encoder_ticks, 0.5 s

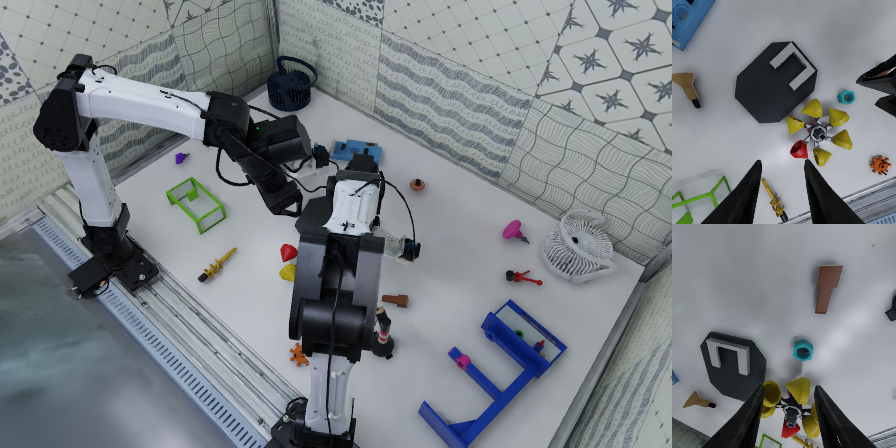R joints 32 100 74 -55 3 96, 304 -120 92, 15 5 -99, -88 -44 -16, 48. L joints -49 96 80 -54 -9 -22, 282 40 151, 32 -14 -94, -40 -92 0, 43. Camera -112 -423 856, 46 40 -79, 66 -75 0
2414,3190,2892,1427,2088,3141,48,1489,3141,2958,1434,1942,1797,43

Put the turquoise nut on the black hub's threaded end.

2398,3252,2909,1390,2056,3183,49,1489,3141,2958,1434,1942,1797,42
